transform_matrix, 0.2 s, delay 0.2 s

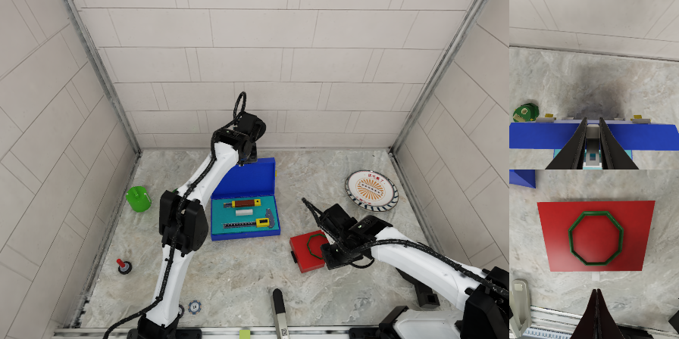R 204 -178 89, 17 4 -98, 26 -97 1, 0. L 532 105 191, 59 5 -80, 9 -100 0, 16. Camera -122 66 886, 65 -1 -76, -1 -100 1
right matrix: 0.950 0.259 0.171 0.204 0.256 -0.966 0.041 -0.178 0.176 0.005 -0.984 0.089; gripper: 0.000
left matrix: 0.800 0.089 0.593 0.532 0.073 -0.996 0.052 0.105 0.595 0.001 -0.803 0.191; gripper: 0.016

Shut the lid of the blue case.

right matrix: 0.950 0.259 0.172 0.204 0.256 -0.966 0.041 -0.178 0.176 0.005 -0.984 0.090
left matrix: 0.899 0.100 0.427 0.476 0.085 -0.995 0.055 0.104 0.430 -0.014 -0.903 0.197; gripper: 0.014
